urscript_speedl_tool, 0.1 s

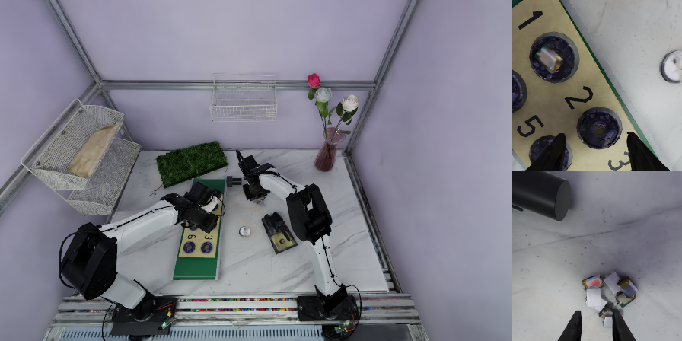R -1 848 556, -7 96 28, 94 -2 33, 27. L -182 813 410, 17 95 28, 84 1 -54, 57. Camera 897, 0 77 63, 100 0 0

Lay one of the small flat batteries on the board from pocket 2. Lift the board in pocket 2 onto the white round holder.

speedl(in_tool([-0.005, -0.001, 0.019, -0.04, -0.03, 0.01]), a=5) # right
rq_move(181) # right
speedl(in_tool([0.005, -0.003, -0.001, 0.00, 0.00, 0.00]), a=5) # left
rq_move(100) # left
